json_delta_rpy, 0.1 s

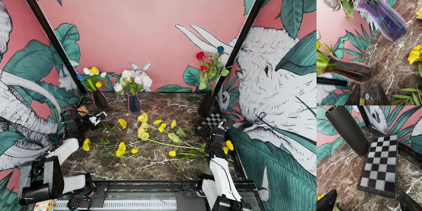R 294 -386 145, 82 -28 -49, -51 -75 -42, 93. L 382 302 175, 89 -30 -34, -45 -51 -73, 25. Camera -118 -53 882, 63 -2 -77, 0 -100 2

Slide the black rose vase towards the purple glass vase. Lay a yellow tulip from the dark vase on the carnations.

{"right": {"position": {"x": 8.8, "y": -3.7, "z": 2.1}, "rotation": {"roll": -2.3, "pitch": -1.0, "yaw": 1.3}, "grip": 1.00}, "left": {"position": {"x": 8.9, "y": 6.0, "z": 2.6}, "rotation": {"roll": -2.3, "pitch": -1.4, "yaw": 1.0}}}
